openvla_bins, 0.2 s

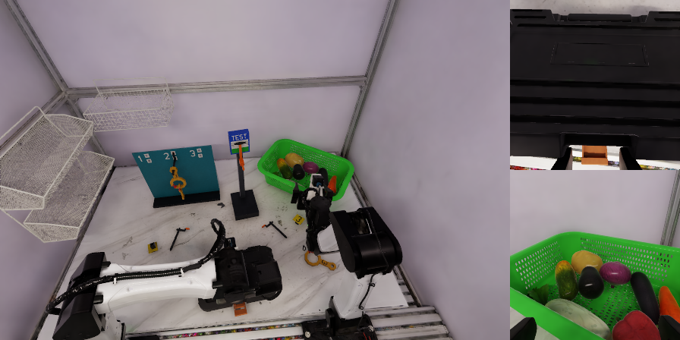R 202 60 888, 5 -65 75, 100 4 -3, 92. L -51 316 664, -6 40 92, 98 -15 13, 32. Camera 822, -1 -70 -72

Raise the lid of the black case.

128 128 128 128 128 128 255 126 113 128 105 131 126 104
